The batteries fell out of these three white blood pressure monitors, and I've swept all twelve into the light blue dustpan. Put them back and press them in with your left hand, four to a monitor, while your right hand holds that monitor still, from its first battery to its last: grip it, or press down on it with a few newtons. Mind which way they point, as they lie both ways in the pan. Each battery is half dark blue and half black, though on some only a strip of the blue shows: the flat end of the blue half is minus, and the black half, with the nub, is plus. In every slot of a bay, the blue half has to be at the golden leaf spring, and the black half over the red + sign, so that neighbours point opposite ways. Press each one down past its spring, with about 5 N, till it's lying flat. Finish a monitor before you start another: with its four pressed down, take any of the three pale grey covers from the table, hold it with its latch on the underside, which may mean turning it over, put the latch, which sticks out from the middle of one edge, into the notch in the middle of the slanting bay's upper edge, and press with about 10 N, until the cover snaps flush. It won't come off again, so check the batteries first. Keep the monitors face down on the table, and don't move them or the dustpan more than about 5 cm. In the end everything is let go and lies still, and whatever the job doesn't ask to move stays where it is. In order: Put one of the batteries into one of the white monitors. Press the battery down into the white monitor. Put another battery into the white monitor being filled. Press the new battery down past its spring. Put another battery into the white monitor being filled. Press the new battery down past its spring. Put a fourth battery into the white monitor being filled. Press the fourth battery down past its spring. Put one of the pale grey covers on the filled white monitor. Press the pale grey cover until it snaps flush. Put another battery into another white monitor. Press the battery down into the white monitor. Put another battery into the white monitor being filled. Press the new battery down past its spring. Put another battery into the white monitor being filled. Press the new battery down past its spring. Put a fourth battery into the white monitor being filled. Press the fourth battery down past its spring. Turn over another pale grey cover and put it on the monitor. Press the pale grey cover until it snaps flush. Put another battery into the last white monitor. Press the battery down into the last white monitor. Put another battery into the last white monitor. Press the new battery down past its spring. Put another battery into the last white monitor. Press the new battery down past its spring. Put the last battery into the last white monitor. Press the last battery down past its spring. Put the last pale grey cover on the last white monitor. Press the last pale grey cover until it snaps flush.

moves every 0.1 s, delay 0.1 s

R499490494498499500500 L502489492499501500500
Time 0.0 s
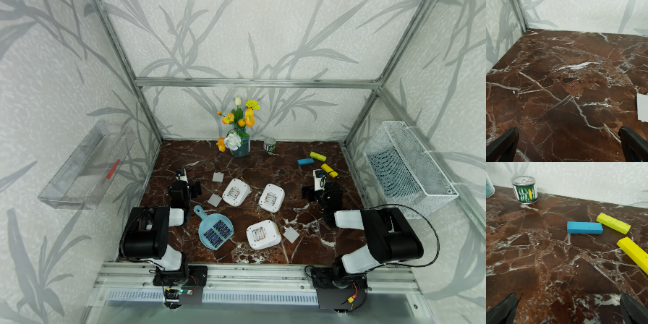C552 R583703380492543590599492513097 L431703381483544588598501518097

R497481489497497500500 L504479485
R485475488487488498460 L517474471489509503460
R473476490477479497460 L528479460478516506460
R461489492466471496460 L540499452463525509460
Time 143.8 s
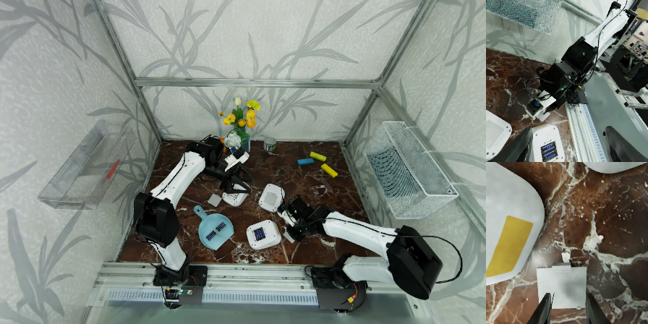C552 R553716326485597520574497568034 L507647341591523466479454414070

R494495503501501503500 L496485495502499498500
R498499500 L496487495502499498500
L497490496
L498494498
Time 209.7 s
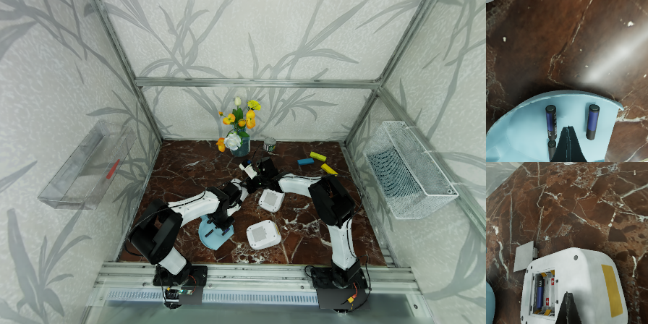C552 R496708380425561524555538574000 L477717332499600499572500431000

R504513498498501497500
R504513498498501497500
R504513498498501497500
R504513498498501497500
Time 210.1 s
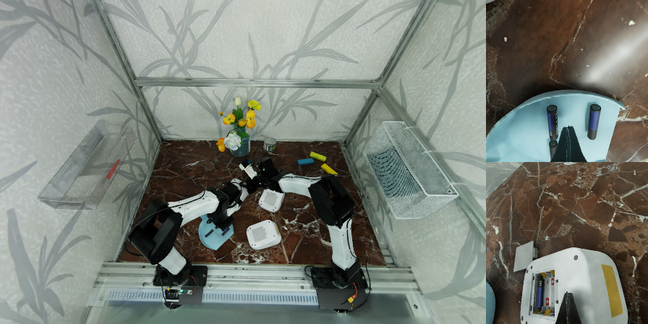C552 R496708380425561524555538574000 L476717332499600499572500431000

R504513498498501497500
R504513498498501497500 L493500506500501500515
R504513498498501497500 L486500512501502500515
R504513498498501497500 L488500511501502500511
R504513498498501497500 L495500506501503500500
R504513498498501497500 L500500502500504501500
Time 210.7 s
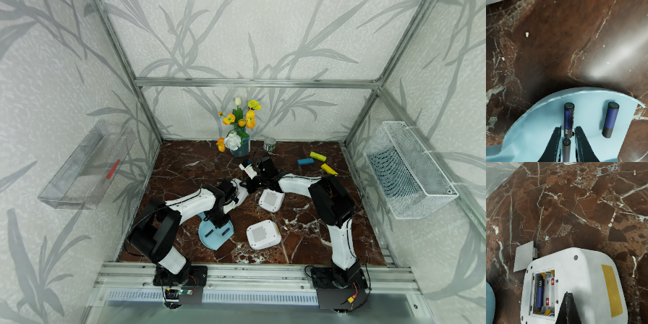C552 R496708380425561524555538574000 L473717335499600499572500431015

R504513498498501497500
R504513498498501497500
R504513498498501497500
R504513498498501497500
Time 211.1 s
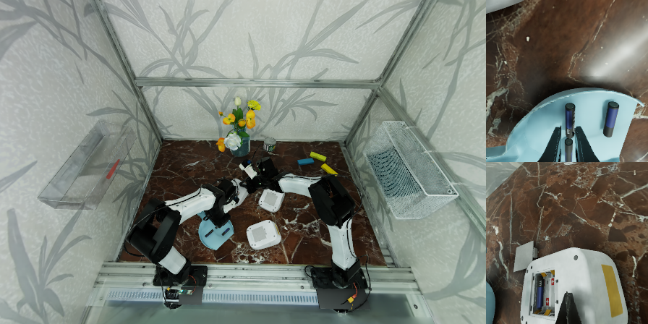C552 R496708380425561524555538574000 L473716335500600499571500429015

R504513498498501497500
R504513498498501497500
R504513498498501497500
R504513498498501497500
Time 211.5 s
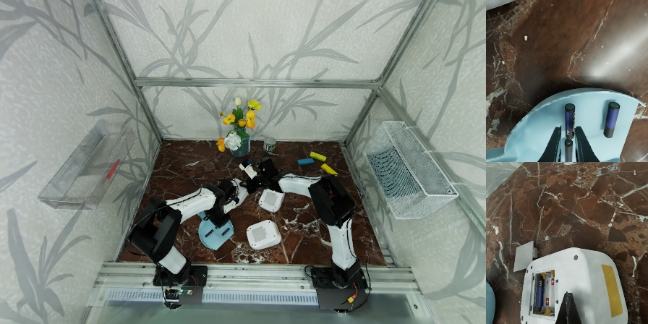C552 R496708380425561524555538574000 L473717335499600499570499429015

R504513498498501497500
R504513498498501497500
R504513498498501497500 L501501499
R504513498498501497500 L502501498
R504513498498501497500 L502506498
R504513498498501497500 L501510498
R504513498498501497500 L500513498
R504513498498501497500 L500514498
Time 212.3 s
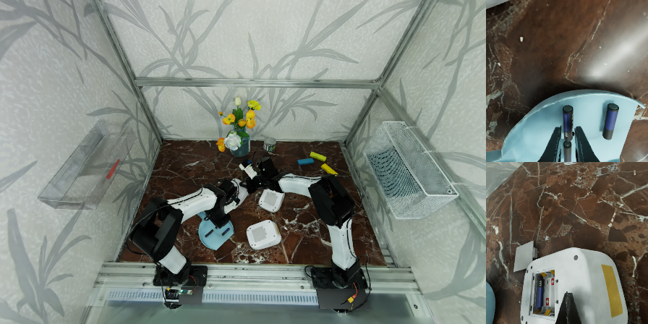C552 R496708380425561524555538574000 L473718335499600498570499428015

R504513498498501497500 L499511497
R504513498498501497500 L499508498
R504513498498501497500 L499505498
R504513498498501497500 L499505497
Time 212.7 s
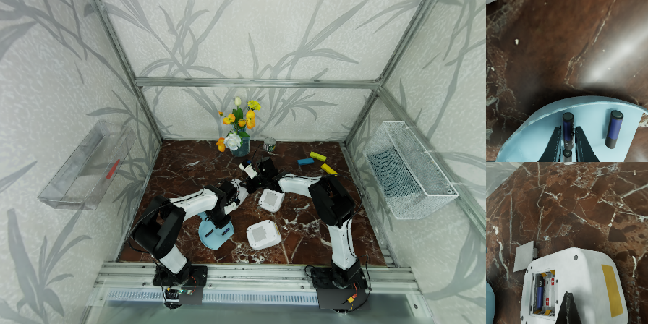C552 R496708380425561524555538574000 L474719335499600498570499428015

R504513498498501497500 L498505496
R504513498498501497500 L498505496
R504513498498501497500 L499504497
R504513498498501497500
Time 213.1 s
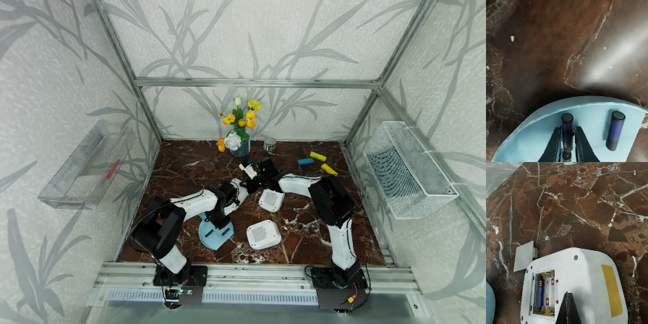C552 R496708380425561524555538574000 L473720335499600498570499428015

R504513498498501497500
R504513498498501497500
R504513498498501497500
R504513498498501497500
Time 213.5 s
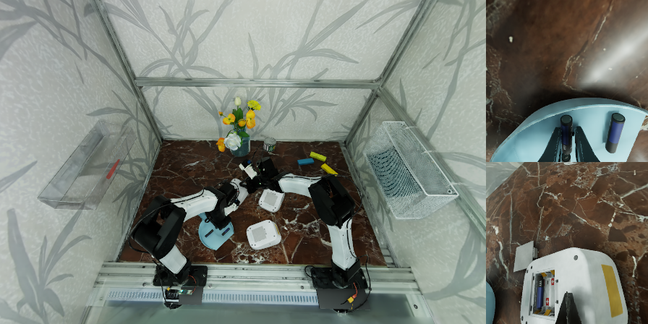C552 R496708380425561524555538574000 L473721335499600498570499429015

R504513498498501497500
R504513498498501497500 L499500499500500500485
R504513498498501497500 L499500499500500500485
R504513498498501497500 L500500499500500500491
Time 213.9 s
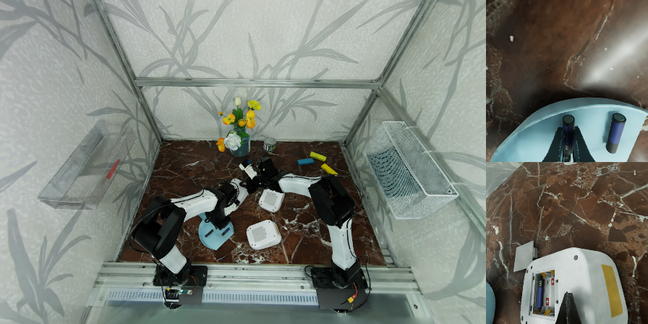C552 R496708380425561524555538574000 L473721335499600498570500429010

R504513498498501497500 L500500499500500500492
R504513498498501497500 L500500499500500500492
R504513498498501497500 L500488499
R504513498498501497500 L500475499
R504513498498501497500 L501455503501497499492
R504513498498501497500 L504437508502494497492
R504513498498501497500 L508442518505478495507
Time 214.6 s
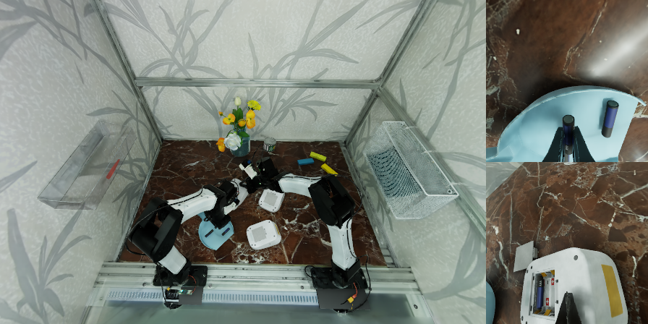C552 R496708380425561524555538574000 L473717334498600497571500429010

R504513498498501497500 L509457522504464493500
R504513498498501497500 L508478524502453492500
R504513498498501497500 L509487529502446490500
R504513498498501497500 L513493534503443488500
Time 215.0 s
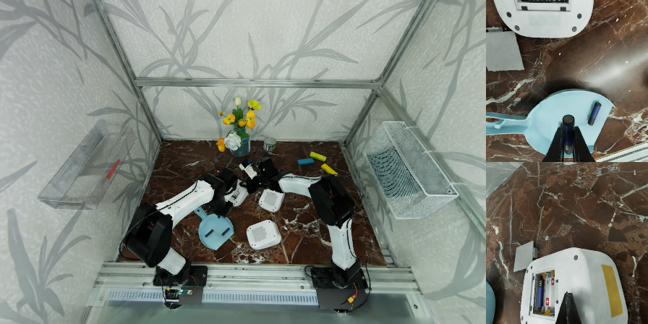C552 R496708380425561524555538574000 L476703341503600505589499455010

R504513498498501497500 L516495539504442486500
R504513498498501497500 L519495543505442484500
R504513498498501497500 L519495546506441482500
R504513498498501497500 L520496547506441481500
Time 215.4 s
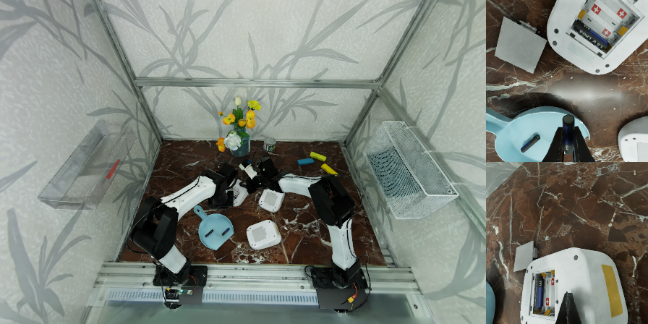C552 R496708380425561524555538574000 L479704348507599509600493500010

R504513498498501497500 L520497548505441480500
R504513498498501497500 L519499550505443479500
R504513498498501497500 L518501551505444479500
R504513498498501497500 L513506546505456482500
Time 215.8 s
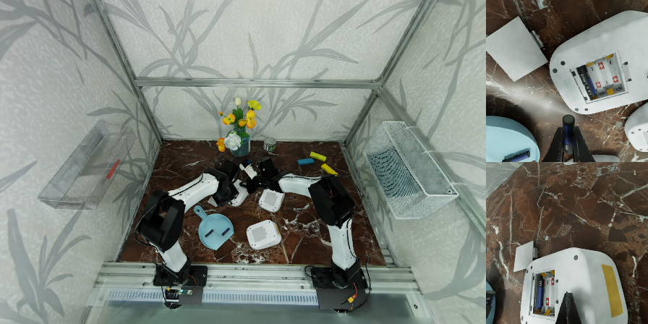C552 R496708380425561524555538574000 L484707360514597518579478558010

R504513498498501497500 L509510543505467485500
R504513498498501497500 L506507533505480490500
R504513498498501497500 L504504524504489493500
R504513498498501497500 L504501516504494495500
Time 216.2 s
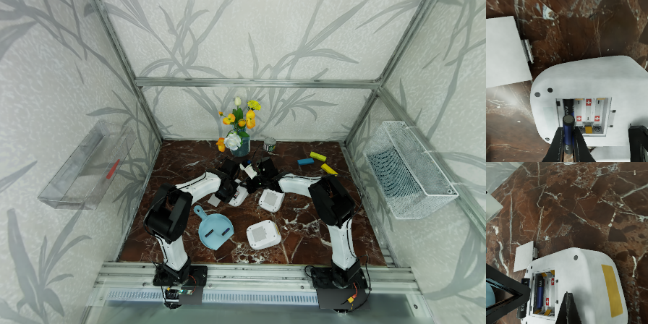C552 R496708380425561524555538574000 L486712368517595525554470578010

R504513498498501497500 L502502512503497496500
R504513498498501497500 L501504509502498497500
R504513498498501497500 L500505507
R504513498498501497500 L499503507
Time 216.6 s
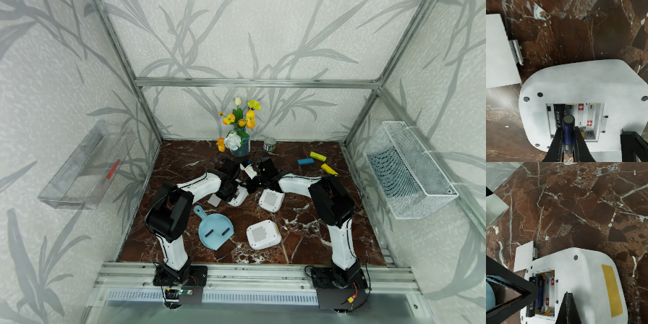C552 R496708380425561524555538574000 L487713370519594527551467579010

R504513498498501497500 L499501507
R504513498498501497500 L499500507
R504513498498501497500 L499500506
R504513498498501497500 L499501506
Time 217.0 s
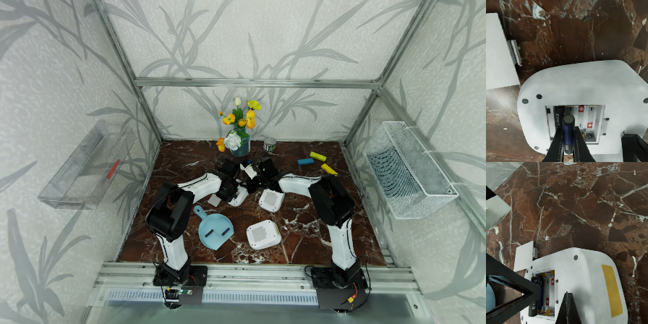C552 R496708380425561524555538574000 L487713370519594528551466579010

R504513498498501497500 L499500505
R504513498498501497500 L500500504
R504513498498501497500 L501498503
R504513498498501497500 L501498502
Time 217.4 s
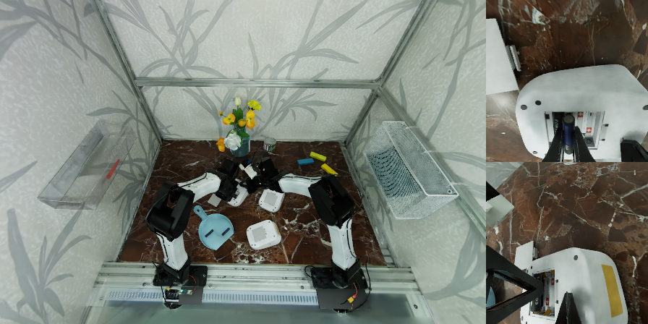C552 R496708380425561524555538574000 L486714371520594528550466580010

R504513498498501497500 L501498501
R504513498498501497500 L501498502
R504513498498501497500 L501498502
R504513498498501497500 L501498502
R504513498498501497500 L501498502
R504513498498501497500 L501498501
R504513498498501497500
R504513498498501497500
R504513498498501497500
R504513498498501497500 L500499500500500500514
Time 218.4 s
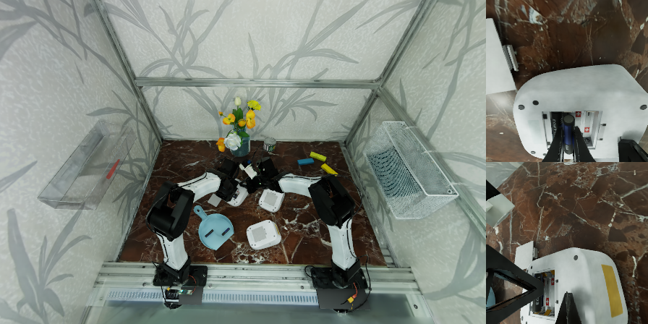C552 R496708380425561524555538574000 L487713371520594528550466580010

R504513498498501497500 L500499500500500500506
R504513498498501497500
R504513498498501497500 L499500499500500501495
R504513498498501497500 L499501499
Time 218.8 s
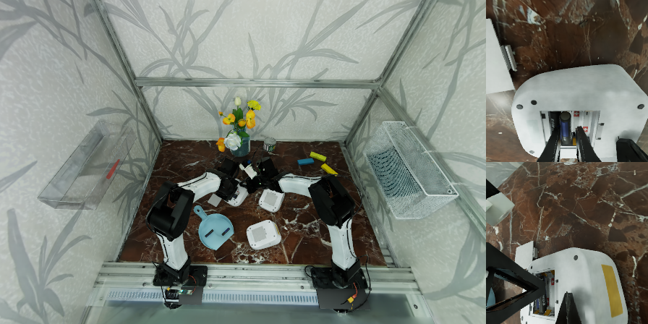C552 R496708380425561524555538574000 L487713372520594528550465579016

R504513498498501497500
R504513498498501497500
R504513498498501497500
R504513498498501497500
R504513498498501497500 L499501499500500500493
R504513498498501497500 L499501499500500500492
R504513498498501497500
R504513498498501497500
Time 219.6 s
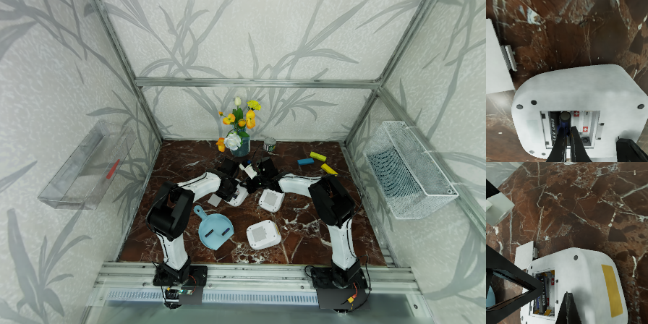C552 R496708380425561524555538574000 L487713372520594528550465579005

R504513498498501497500
R504513498498501497500
R504513498498501497500
R504513498498501497500 L499503499499500501500
R504513498498501497500 L499506499
R504513498498501497500 L499510498497500502500
R504513498498501497500 L499515498496500502500
R504513498498501497500 L499514498496500502500
R504513498498501497500 L499514498496500502500
R504513498498501497500 L499513497496500502500
R504513498498501497500 L499513497496500502500
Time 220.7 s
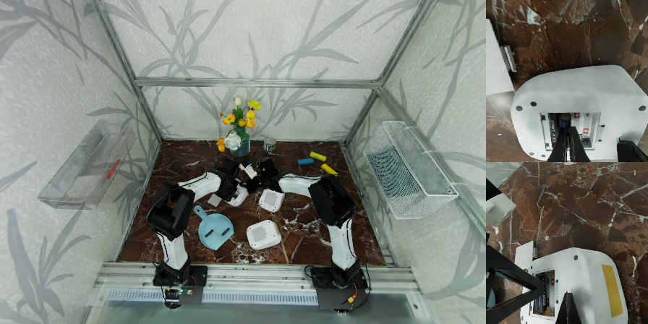C552 R496708380425561524555538574000 L487714372520594528550465579005

R504513498498501497500 L499513497496500502500
R504513498498501497500 L499513497496500502500
R504513498498501497500 L499511497497500502500
R504513498498501497500 L499509496
R504513498498501497500 L499509496
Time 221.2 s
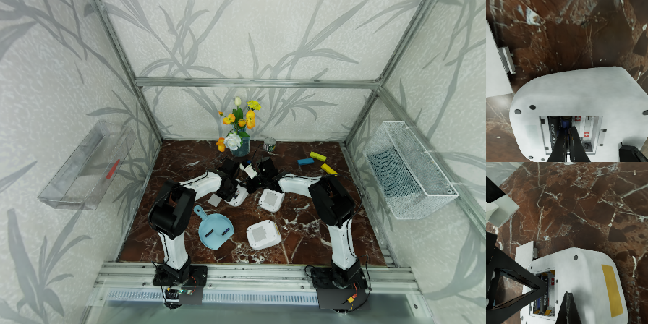C552 R496708380425561524555538574000 L487714372519594527550466580005

R504513498498501497500 L499509496
R504513498498501497500 L499509496
R504513498498501497500 L499509496
R504513498498501497500 L499509496
R504513498498501497500 L499509496
R504513498498501497500 L499509496
R504513498498501497500 L499509496
R504513498498501497500 L499509496
R504513498498501497500 L497496493
R504513498498501497500 L494484489
R504513498498501497500 L488469479497507504514
R504513498498501497500 L483454470498514506514
R504513498498501497500 L479454464501530509508
R504513498498501497500 L477461461503542511500
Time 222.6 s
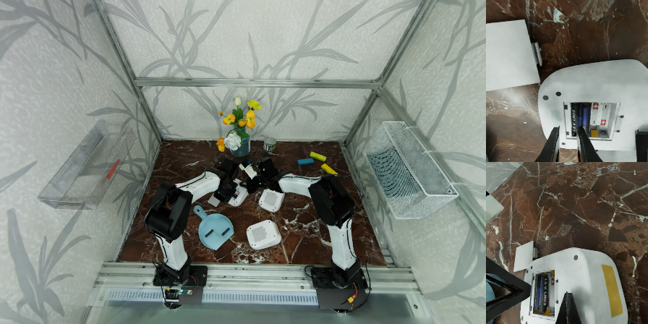C552 R496708380425561524555538574000 L483710366516596522557473577018

R504513498498501497500 L475477456501552514500
R504513498498501497500 L472491449499557516500
R504513498498501497500 L472495449498559516500
R504513498498501497500 L472494451498561514500
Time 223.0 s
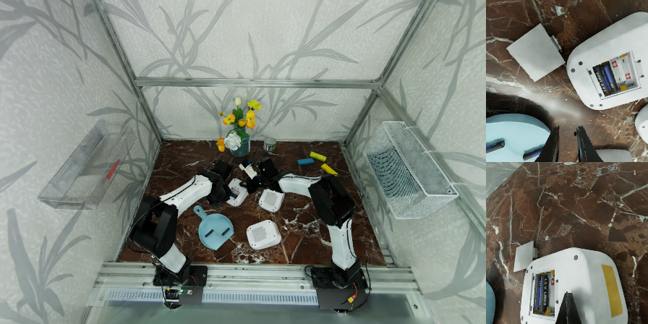C552 R496708380425561524555538574000 L477705354512598515589482543018

R504513498498501497500 L474493453499562512500
R504513498498501497500 L473496453498562511500
R504513498498501497500 L472498453497562510500
R504513498498501497500 L472500454496563509500
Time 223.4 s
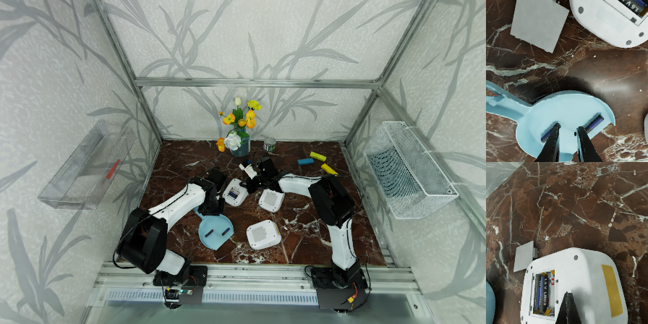C552 R496708380425561524555538574000 L470705341507600507600493494018

R504513498498501497500 L477509458497557507500
R504513498498501497500 L482519462497550506500
R504513498498501497500 L491523475499535503500
R504513498498501497500 L500522489501522500500
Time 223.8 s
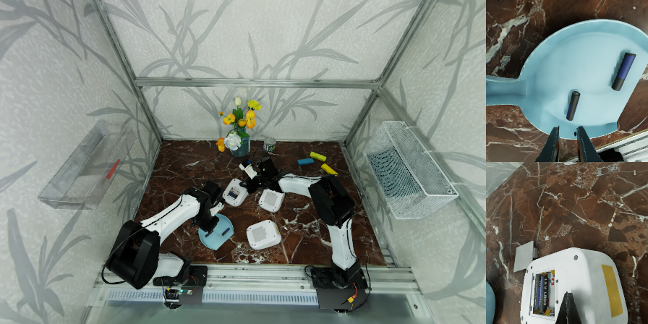C552 R496708380425561524555538574000 L461711326499600496580499440018

R504513498498501497500 L506513501504512498500
R504513498498501497500 L507509505505507497500
R504513498498501497500 L506503504504505497500
R504513498498501497500 L505500503503503498500
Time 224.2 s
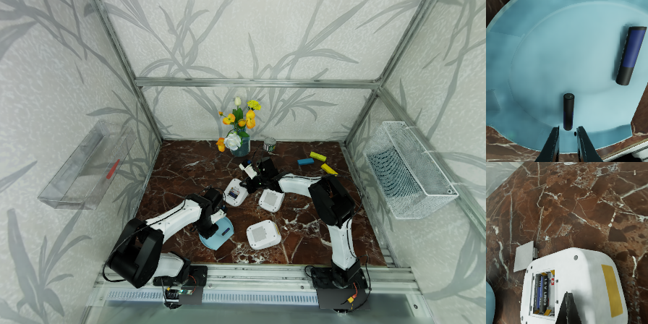C552 R496708380425561524555538574000 L461717324498600496572499431018

R504513498498501497500 L504498502503503498500
R504513498498501497500 L504498501502502498500
R504513498498501497500 L503497500502502498500
R504513498498501497500 L503497499501502498500
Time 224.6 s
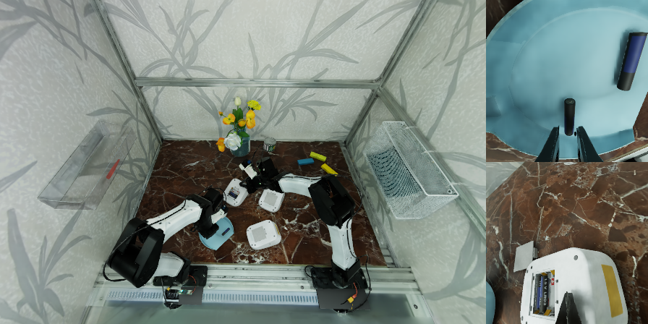C552 R496708380425561524555538574000 L461717324498600497571499430018

R504513498498501497500 L502497499
R504513498498501497500 L502497500
R504513498498501497500 L502497500
R504513498498501497500 L501499499
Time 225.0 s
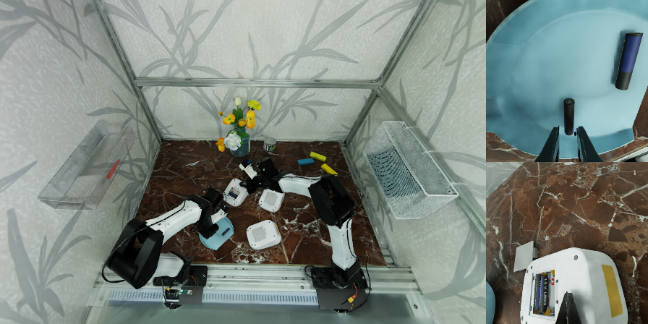C552 R496708380425561524555538574000 L462717325499600498570500429018

R504513498498501497500
R504513498498501497500
R504513498498501497500
R504513498498501497500
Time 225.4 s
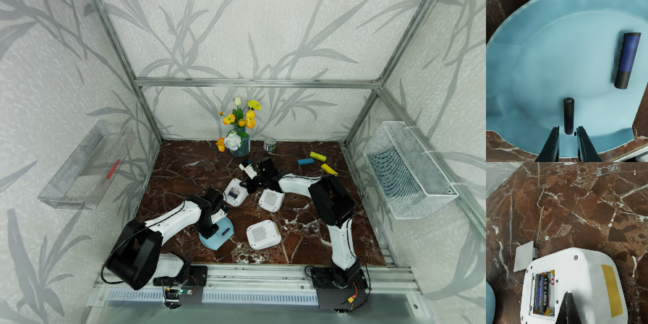C552 R496708380425561524555538574000 L462717324499600499570500429018

R504513498498501497500 L501505501
R504513498498501497500 L502510501
R504513498498501497500 L502512502
R504513498498501497500 L501513502
R504513498498501497500 L502509503
R504513498498501497500 L502506503
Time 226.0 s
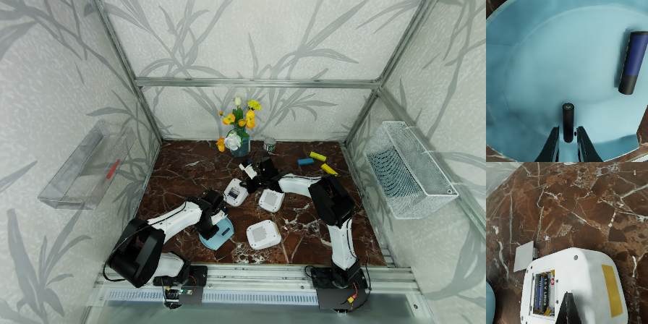C552 R496708380425561524555538574000 L461719324499600498570500429018

R504513498498501497500 L502504502
R504513498498501497500 L501503501
R504513498498501497500 L500503500
R504513498498501497500 L500503500
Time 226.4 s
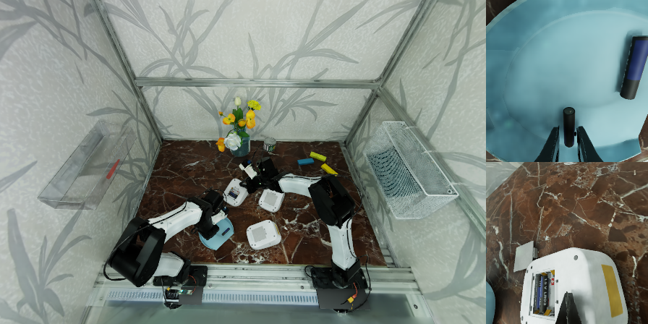C552 R496708380425561524555538574000 L462720325499600499570500429018

R504513498498501497500 L500503500
R504513498498501497500 L500502500
R504513498498501497500
R504513498498501497500
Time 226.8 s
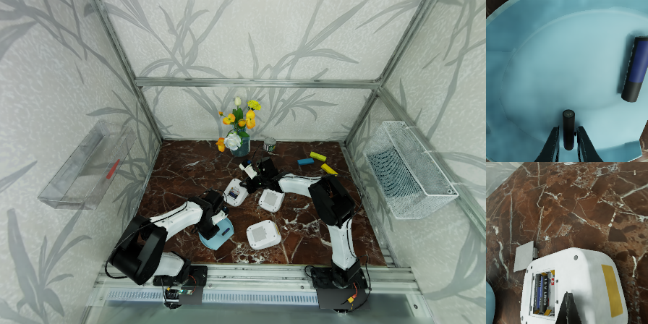C552 R496708380425561524555538574000 L462720325499600498570500429018

R504513498498501497500
R504513498498501497500
R504513498498501497500
R504513498498501497500 L500500500500500500482
R504513498498501497500 L500500500500500501482
R504513498498501497500 L500500500500500501491
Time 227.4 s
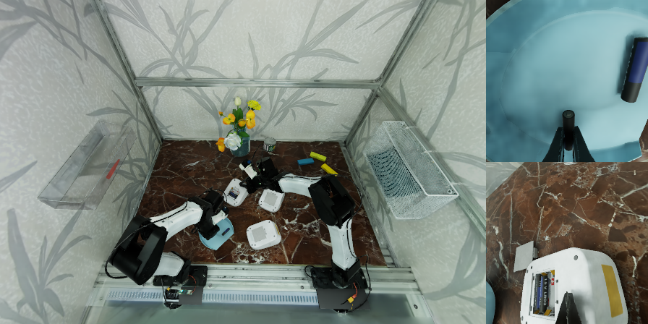C552 R496708380425561524555538574000 L462720325499600498570499429009

R504513498498501497500 L500500500500500501492
R504513498498501497500 L500500500500500501492
R504513498498501497500 L500488500
R504513498498501497500 L500475500
R504513498498501497500 L502455505501496499492
R504513498498501497500 L504439509503493498492
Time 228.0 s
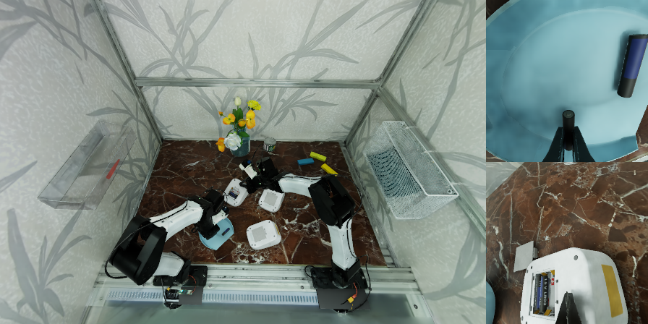C552 R496708380425561524555538574000 L462718325498600498570499428009

R504513498498501497500 L511446519504477496507
R504513498498501497500 L515460525503463495500
R504513498498501497500 L519480530502451493500
R504513498498501497500 L523490537502445491500
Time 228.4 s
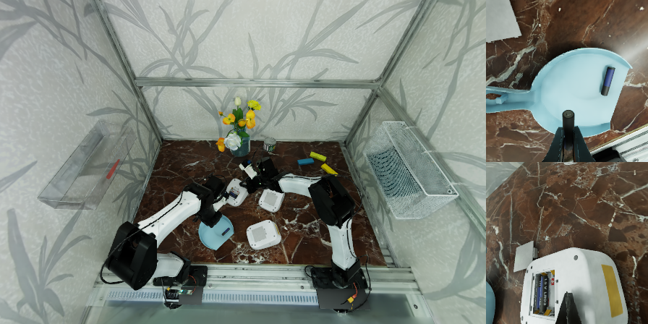C552 R496708380425561524555538574000 L467703333502600504582500443010

R504513498498501497500 L526494543504442488500
R504513498498501497500 L529493549507440486500
R504513498498501497500 L531493553508440484500
R504513498498501497500 L532494555507439483500
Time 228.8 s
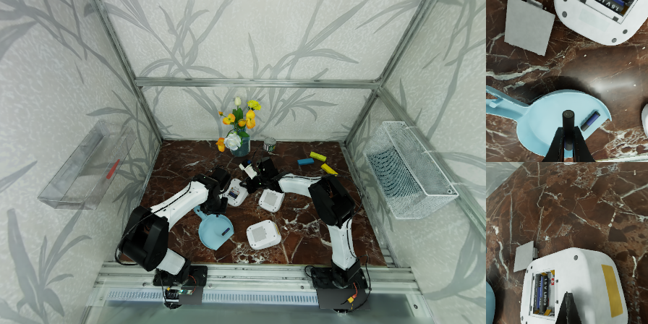C552 R496708380425561524555538574000 L473703343506600507600494493010

R504513498498501497500 L533495556506440481500
R504513498498501497500 L533496556506440480500
R504513498498501497500 L532498555505442480500
R504513498498501497500 L531500555505444479500
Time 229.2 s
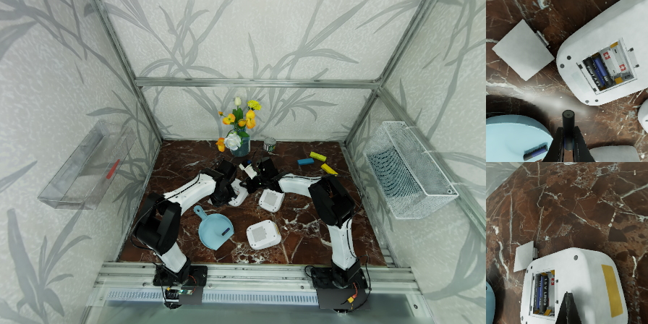C552 R496708380425561524555538574000 L482705358514598516586480547010

R504513498498501497500 L523505549505456483500
R504513498498501497500 L516509542505467486500
R504513498498501497500 L509506530505480491500
R504513498498501497500 L506502522505488494500
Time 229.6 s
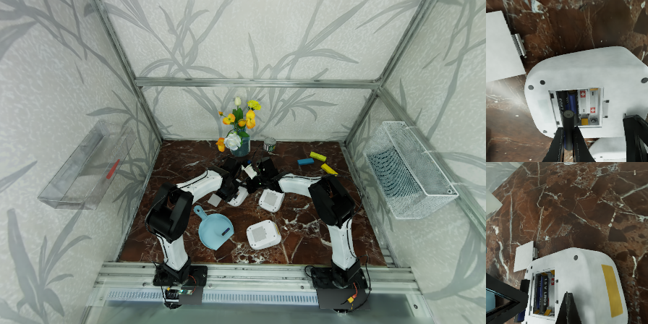C552 R496708380425561524555538574000 L488711368518596523558471576010

R504513498498501497500 L504498517505493495500
R504513498498501497500 L502499513504495497500
R504513498498501497500 L500501510503496498500
R504513498498501497500 L499502508502497499500
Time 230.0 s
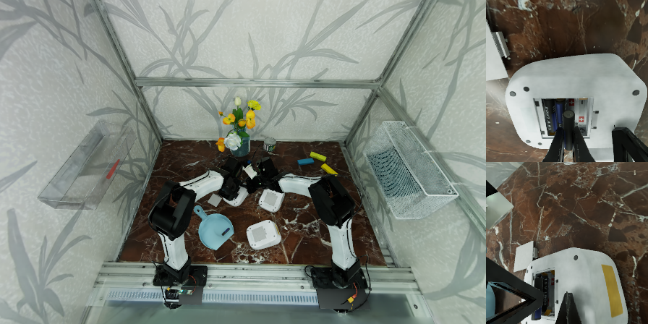C552 R496708380425561524555538574000 L490712371520595526552467579010

R504513498498501497500 L498501507502497499500
R504513498498501497500 L498501506502498499500
R504513498498501497500 L497500505
R504513498498501497500 L497500505
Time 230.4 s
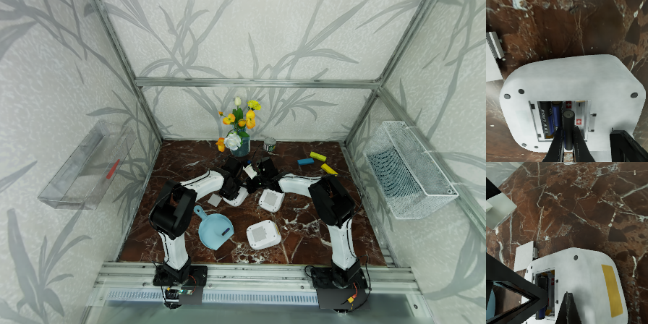C552 R496708380425561524555538574000 L490712372520594527552467579010

R504513498498501497500 L497500504
R504513498498501497500 L497499504
R504513498498501497500 L497500503
R504513498498501497500 L498499502
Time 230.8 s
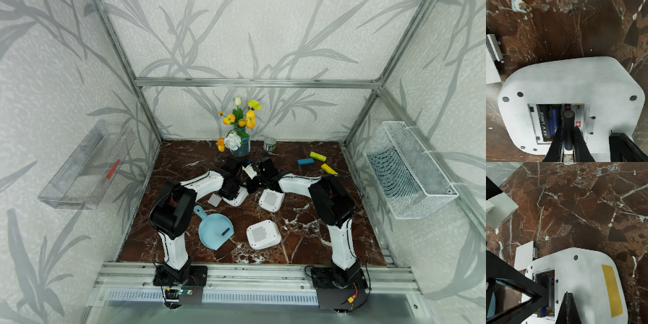C552 R496708380425561524555538574000 L490712372520594528551466579010

R504513498498501497500
R504513498498501497500
R504513498498501497500
R504513498498501497500
R504513498498501497500
R504513498498501497500 L499499500500500500514
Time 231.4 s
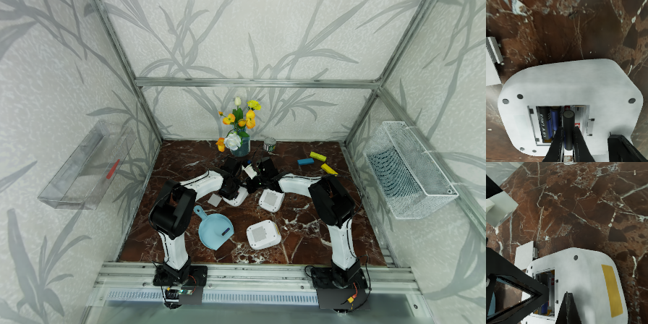C552 R496708380425561524555538574000 L489712373520594528550465579010

R504513498498501497500 L499500500500500500506
R504513498498501497500
R504513498498501497500
R504513498498501497500
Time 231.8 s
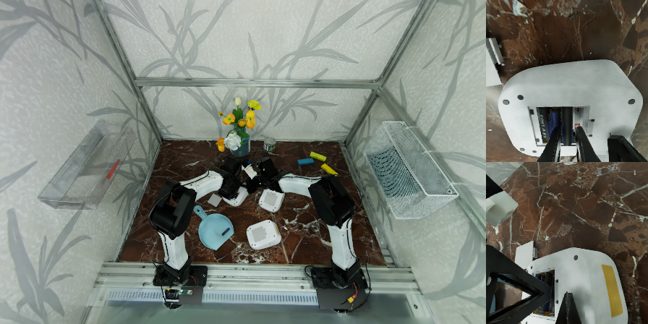C552 R496708380425561524555538574000 L489712373520594528550465579016

R504513498498501497500
R504513498498501497500
R504513498498501497500
R504513498498501497500
R504513498498501497500 L500499501500500500492
R504513498498501497500 L500499500500500500492
R504513498498501497500
R504513498498501497500
